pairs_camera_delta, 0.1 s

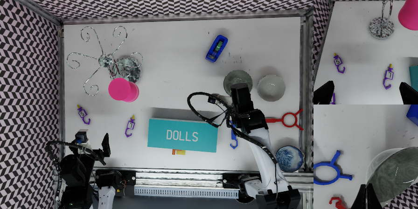R 326 -28 938, 17 -33 93, 12 -93 -35, 3. L -244 125 884, 6 -72 69, 100 -1 -10, 93. Camera 1071, -10 2 -99

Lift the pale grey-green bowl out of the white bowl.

R: position x=-6 y=-9 z=+4 rotation rx=+0.9 ry=-0.8 rz=+0.1 grip=-3 | L: position x=+0 y=+0 z=+0 rotation rx=-0.1 ry=+0.0 rz=+0.0
